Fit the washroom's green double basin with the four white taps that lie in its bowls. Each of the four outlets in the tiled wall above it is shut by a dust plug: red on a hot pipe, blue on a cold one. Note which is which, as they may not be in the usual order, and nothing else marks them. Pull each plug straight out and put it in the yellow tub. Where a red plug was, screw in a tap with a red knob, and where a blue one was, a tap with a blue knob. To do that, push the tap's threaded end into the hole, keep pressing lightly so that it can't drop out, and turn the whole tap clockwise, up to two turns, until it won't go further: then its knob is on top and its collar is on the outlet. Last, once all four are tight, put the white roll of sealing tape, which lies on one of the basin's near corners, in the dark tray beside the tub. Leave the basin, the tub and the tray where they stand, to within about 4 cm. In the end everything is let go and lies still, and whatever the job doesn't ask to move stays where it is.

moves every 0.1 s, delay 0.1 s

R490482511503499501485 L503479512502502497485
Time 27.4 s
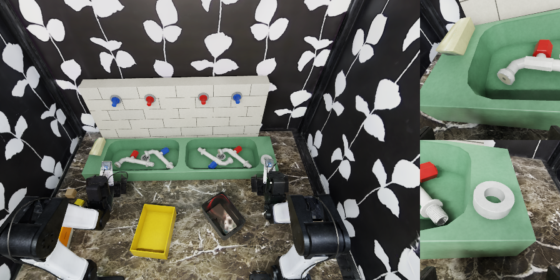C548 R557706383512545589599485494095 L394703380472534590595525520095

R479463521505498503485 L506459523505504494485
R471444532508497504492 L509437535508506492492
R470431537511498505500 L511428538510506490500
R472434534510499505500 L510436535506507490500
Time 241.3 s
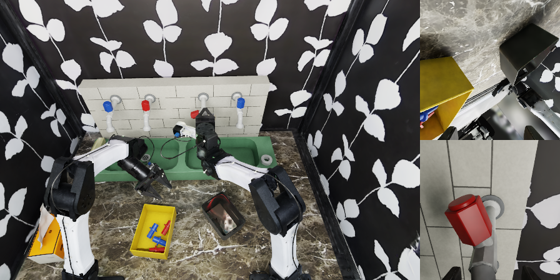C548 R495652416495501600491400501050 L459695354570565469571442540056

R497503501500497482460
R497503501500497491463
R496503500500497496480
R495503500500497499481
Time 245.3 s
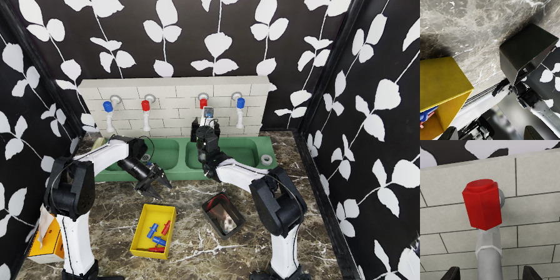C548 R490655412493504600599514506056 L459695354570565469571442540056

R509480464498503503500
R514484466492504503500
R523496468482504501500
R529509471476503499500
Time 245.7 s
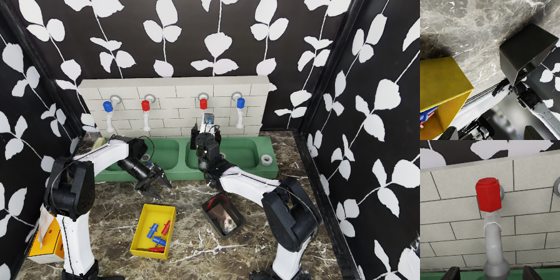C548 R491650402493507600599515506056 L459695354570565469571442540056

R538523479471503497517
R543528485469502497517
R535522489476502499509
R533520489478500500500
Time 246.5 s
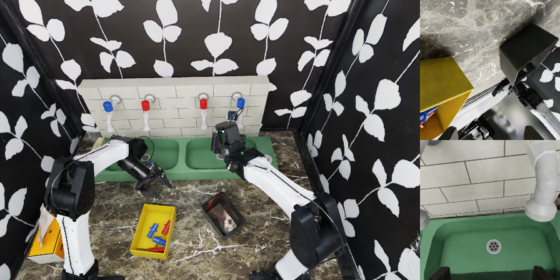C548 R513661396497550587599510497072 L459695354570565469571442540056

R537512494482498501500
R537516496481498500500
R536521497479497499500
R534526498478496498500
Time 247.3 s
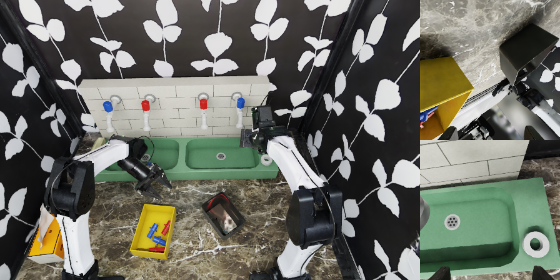C548 R540671400499577564599507493072 L459695354570565469571442540056

R531527496476496498500
R527526495478496499500
R522525492478497499500
R517523489478497499500
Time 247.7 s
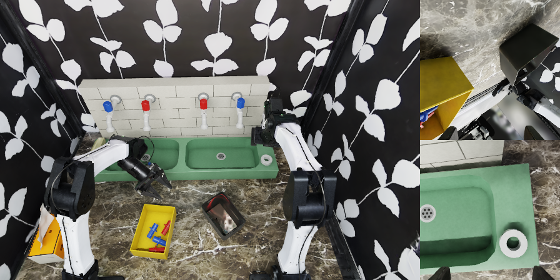C548 R550677403500587549600504493072 L459695354570565469571442540056

R513519490480497499500
R512518489482498499500
R509515486485499499500
R507514486485499499500
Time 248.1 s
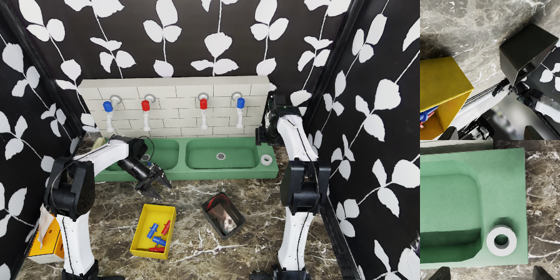C548 R555681404500593536600502495072 L459695354570565469571442540056

R505513487486499499500
R505514490485500499500
R506516488484500499500
R507516488484500499500
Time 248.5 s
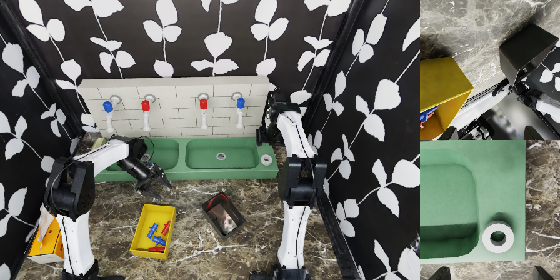C548 R556684404500596528600501496072 L459695354570565469571442540056

R507514486485500499500
R506510485488501499500
R504507485490501499500
R503506486492501499500
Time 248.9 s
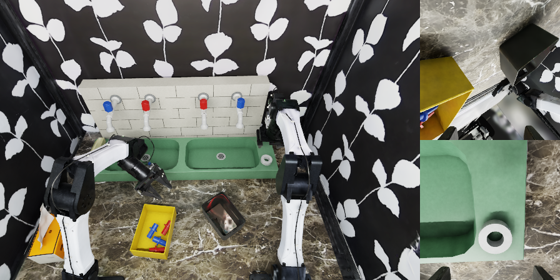C548 R557686404500598520600500496072 L459695354570565469571442540056

R503505489494501499500
R503506490494501498500
R503506492495500499500
R502505495496500499500
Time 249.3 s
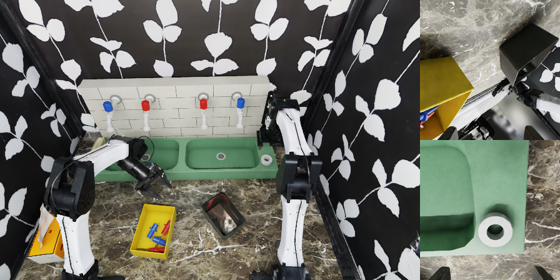C548 R557686402500599516600500496072 L459695354570565469571442540056

R502502498
hold
R501498500
hold
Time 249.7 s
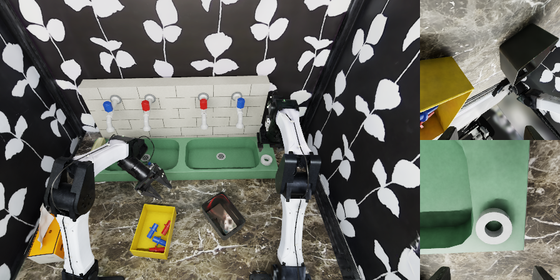C548 R557688401501599513600500496072 L459695354570565469571442540056

hold
hold
R501514502
R503526504
R503529504
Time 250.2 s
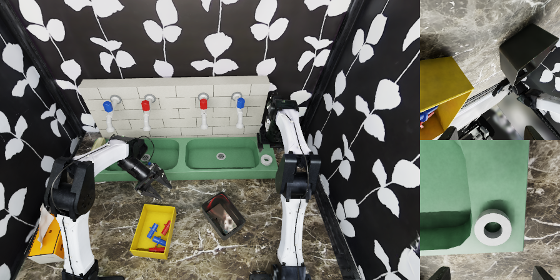C548 R558690400501599511600499496072 L459695354570565469571442540056

R503522508505500500500
R502516511507500500500
R501512510506500500500
R500504510507500500500
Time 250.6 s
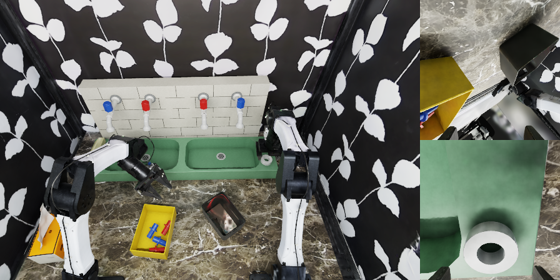C548 R558702400501600508600499496072 L459695354570565469571442540056

R500501509506500500500
R500503505505500500500
R500501504504500500500
R500502504504500500500
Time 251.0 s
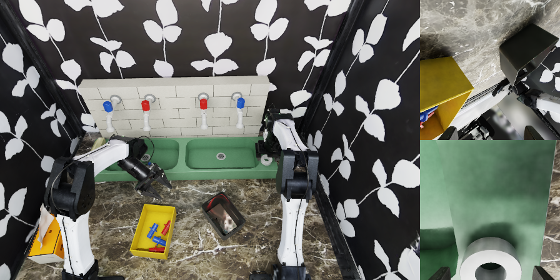C548 R558705401501599511600499496072 L459695354570565469571442540056

R500498504504500500500
R500499503504500500500
R500499503503500500500
R500498502
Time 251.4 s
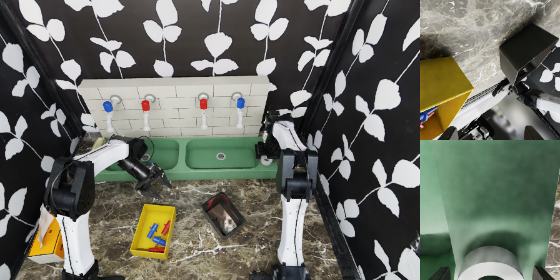C548 R558707402501599512600499496072 L459695354570565469571442540056

R500497502
R500497502
R500497502
R499497502
R500497502
R500497502
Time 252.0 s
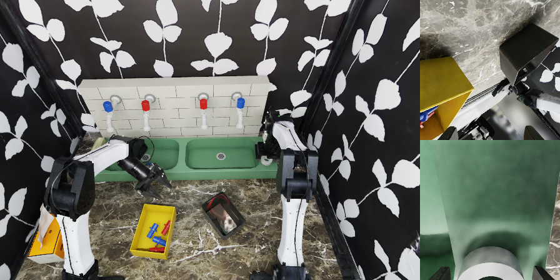C548 R558707402501599512600499496072 L459695354570565469571442540056

R500497502
R499497502
R499497502
R499497501
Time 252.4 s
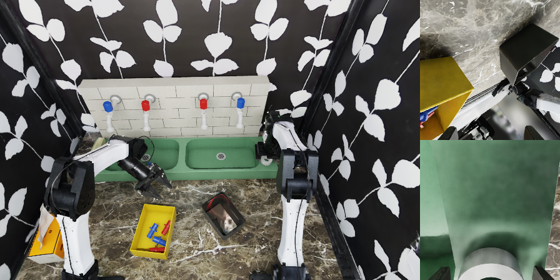C548 R558707402501599513600499496072 L459695354570565469571442540056

R499497499
R499497498
R499498498
R499497498500500500460
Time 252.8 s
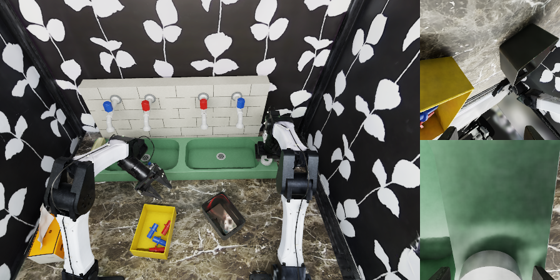C548 R559707403502599514600499496072 L459695354570565469571442540056

R499497498500500500460
R499498498499500500460
R499499499499500500460
R500500499499500500460
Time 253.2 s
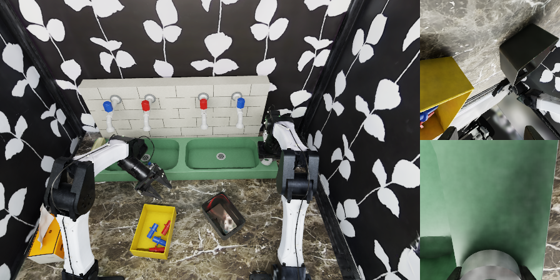C548 R559706403502599514600499496048 L459695354570565469571442540056

R500500500500500500460
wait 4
R500496499
R500492496
R498474487500504500490
R496456479500508500490
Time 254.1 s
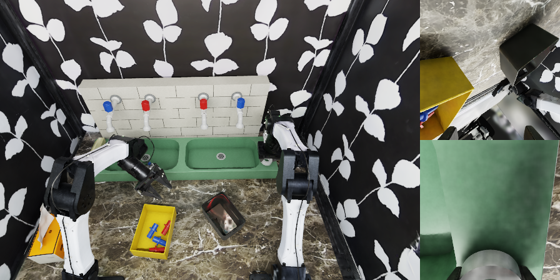C548 R558706402502599514600499496048 L459695354570565469571442540056

R489455470500513500490
R482463466500516500490
R476476463498518500490
R472491461496518500490
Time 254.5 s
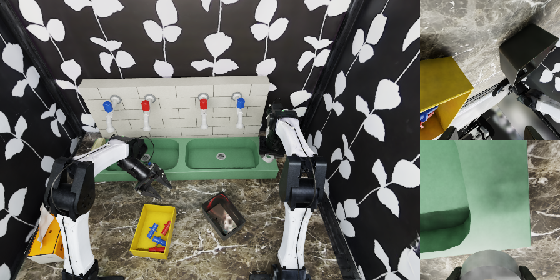C548 R555691395503598518599500486048 L459695354570565469571442540056

R473498462496518500490
R474500463497518499490
R482499474498515499490
R481499476499514499490
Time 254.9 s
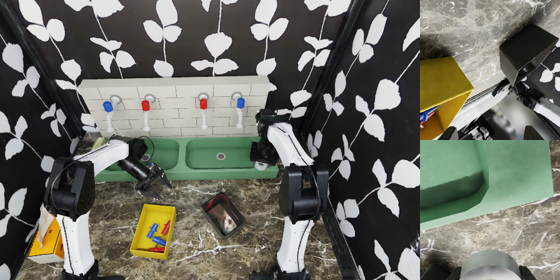C548 R546688383504599514596500473048 L459695354570565469571442540056

R480501473499515499490
R475503466498515498490
R480502476500512498490
R481502477500513498490
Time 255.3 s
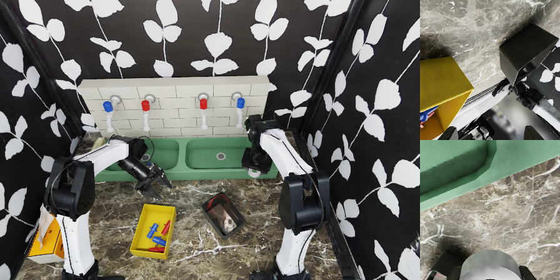C548 R538687374506599513593500464048 L459695354570565469571442540056

R480505474500515498490
R476507469499516498490
R480505476500512498490
R482505478500514498490
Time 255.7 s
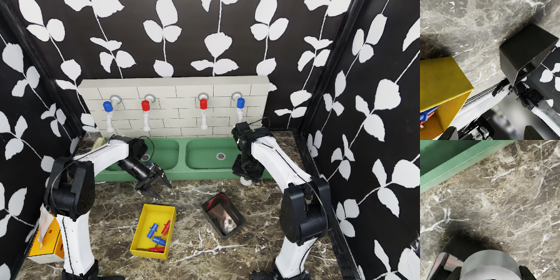C548 R530687365507599512589499455048 L459695354570565469571442540056

R481507475500515498490
R477509469499516497490
R481508476499513498490
R483508478500516497490
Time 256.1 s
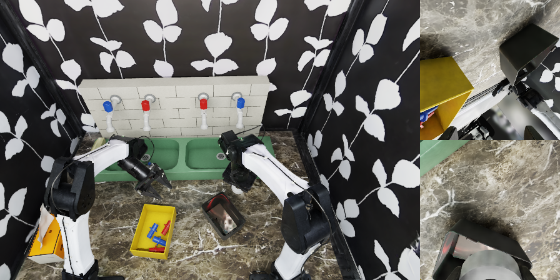C548 R522687357508599512585500447048 L459695354570565469571442540056

R485510479500517497490
R485512477500516497490
R486510479500515497490
R492508485501514497490
